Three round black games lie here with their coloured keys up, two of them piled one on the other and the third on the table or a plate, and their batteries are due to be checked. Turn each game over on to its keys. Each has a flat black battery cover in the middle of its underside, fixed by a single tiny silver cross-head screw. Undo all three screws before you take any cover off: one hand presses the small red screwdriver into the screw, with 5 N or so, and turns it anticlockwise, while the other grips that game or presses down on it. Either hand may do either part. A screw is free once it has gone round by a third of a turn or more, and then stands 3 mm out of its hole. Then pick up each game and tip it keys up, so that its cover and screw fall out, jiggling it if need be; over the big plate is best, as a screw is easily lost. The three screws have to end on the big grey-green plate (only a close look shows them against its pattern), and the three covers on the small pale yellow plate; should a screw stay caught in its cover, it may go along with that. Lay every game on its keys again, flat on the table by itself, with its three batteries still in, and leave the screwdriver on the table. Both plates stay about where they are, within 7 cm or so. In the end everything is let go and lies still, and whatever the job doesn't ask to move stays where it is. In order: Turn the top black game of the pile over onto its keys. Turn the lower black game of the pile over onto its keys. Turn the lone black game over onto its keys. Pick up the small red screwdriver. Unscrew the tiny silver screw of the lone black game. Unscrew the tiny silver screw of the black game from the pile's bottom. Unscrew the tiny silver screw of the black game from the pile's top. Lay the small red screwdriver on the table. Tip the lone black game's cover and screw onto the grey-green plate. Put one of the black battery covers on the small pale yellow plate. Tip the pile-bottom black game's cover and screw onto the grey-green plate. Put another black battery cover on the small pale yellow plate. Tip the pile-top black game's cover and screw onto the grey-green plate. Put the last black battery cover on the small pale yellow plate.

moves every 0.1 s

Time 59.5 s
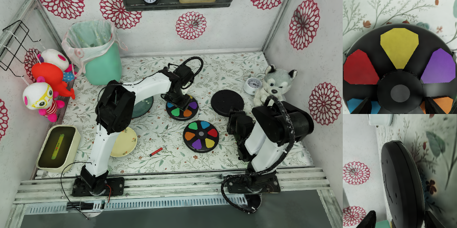C558 R570694378499532595502595468055 L506697390517596521581499442063

R499498485495499499500 L499506499
R499503485493499499500 L499506498
R500510483490498498500 L499506498
R500515483488498498500 L499506498
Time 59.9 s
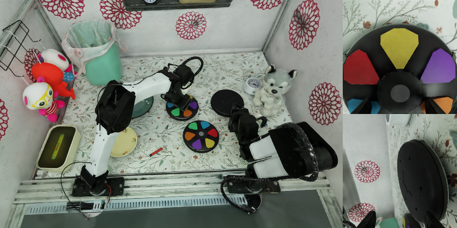C558 R570686377500527596500596473055 L506697390517596522581499442063

R498515483487498497500 L499506498
R497514484487497497500 L499506498
R491510484487495497500 L499506498
R486505485489492497500 L499506498
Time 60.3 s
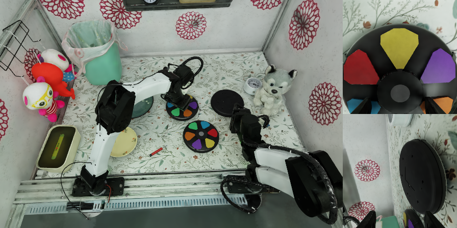C558 R570683374499529596501596471055 L506697390517596522581499442063

R473503483491486496500 L499506498
R464505482492481495500 L499506498
R465510484491481495500 L499506498
R464506485494479494500 L499506498
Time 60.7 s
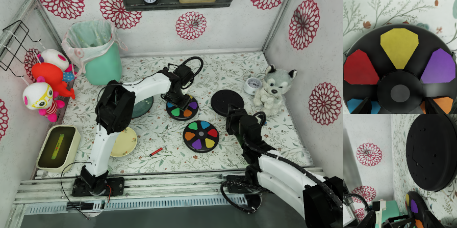C558 R561678370485528595506596472055 L506697390517596522581499442063

R461502485496478494500 L499506498
R463499487498479495500 L499506498
R460495487500478495500 L499506498
R460494487500478495500 L499506498
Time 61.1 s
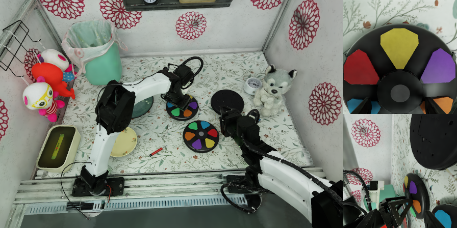C558 R550676367469528591513596475055 L506697390517596522581499442063

R462493487501479496500 L499506498
R465491488502481497500 L499505498
R469493489502483497500 L499505498
R471494490502484497500 L499506498
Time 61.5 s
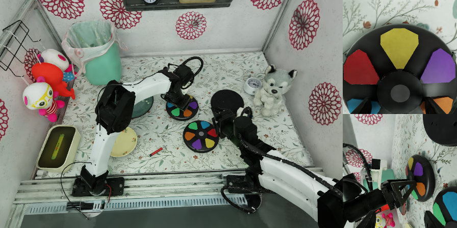C558 R541673364455527585518596480055 L506697390517596522581499442063

R475494492502486497500 L499506498
R478494493502488497500 L499505498
R483495495502491498500 L499506498
R484495495502491499500 L499506498
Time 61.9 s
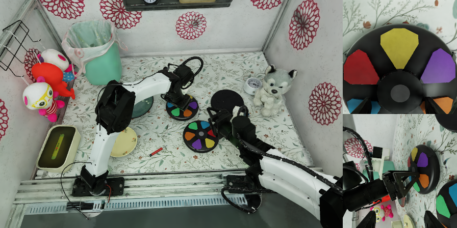C558 R537672363449526582521596482055 L506697390517596522581499442063

R485495496502492499500 L499505498
R483494495502491499500 L499506498
R482493495502491499500 L499506498
R482492495502491499500 L499506498
